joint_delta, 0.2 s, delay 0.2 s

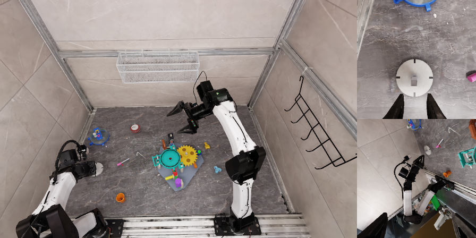R joints 18 116 129 -84 -60 47, 341 -37 331, -13 88 -45, -38 -46 -80, 88. L joints 25 67 34 -29 6 11, 258 402 74, 49 10 -87, 21 -98 0, 28. Camera -104 -50 896, 64 0 -77, -2 -100 -1

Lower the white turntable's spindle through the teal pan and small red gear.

R500500500500500500501 L499552484568502501499
